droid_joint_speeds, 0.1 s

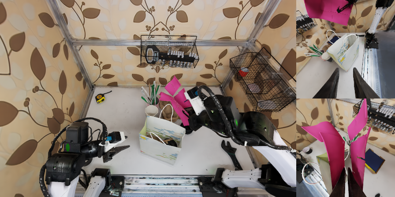R joints 58 72 105 -69 19 12, 205 -83 415, 68 47 -56, 58 -82 2, 4. L joints -4 37 71 -80 53 53, 98 164 344, 37 -83 -43, -93 -32 -19, 30. Camera -120 68 893, 63 1 -77, 1 -100 0

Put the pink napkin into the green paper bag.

[0.08, 0.49, 0.46, -0.60, -0.53, -0.14, 1.00, 0.00, 0.00, 0.00, 0.00, 0.00, 0.00, 0.68]
